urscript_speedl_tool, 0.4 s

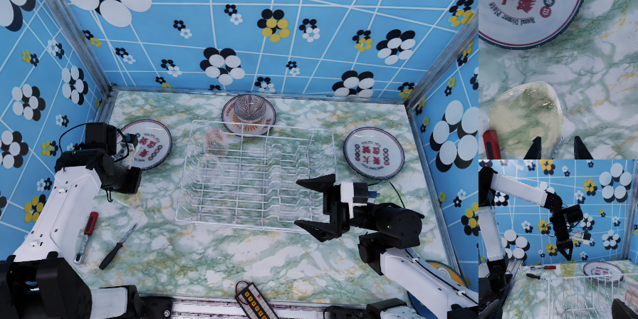R 139 578 206, -98 -15 15, 15 2 99, 86. L -288 727 313, 1 97 26, 99 3 -16, 27. Camera 865, 1 88 47, 100 -1 0

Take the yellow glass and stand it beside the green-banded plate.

halt
